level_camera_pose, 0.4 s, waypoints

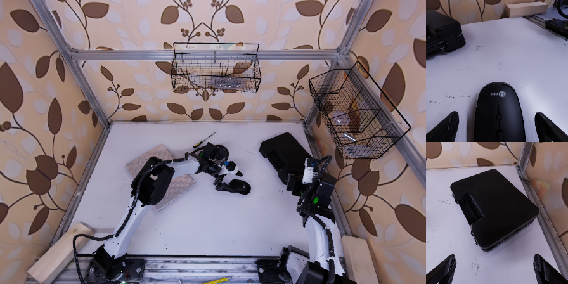R 343 750 427, 12 52 85, 99 0 -14, 85. L 95 858 465, 86 36 -37, -39 1 -92, 82. Camera 893, -1 77 63, 100 1 0
R586687357512552585599500486085 L524715366586536463461501408082

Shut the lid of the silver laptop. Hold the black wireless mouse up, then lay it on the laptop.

R586687357512552585599500486086 L526720364586537465463498407082
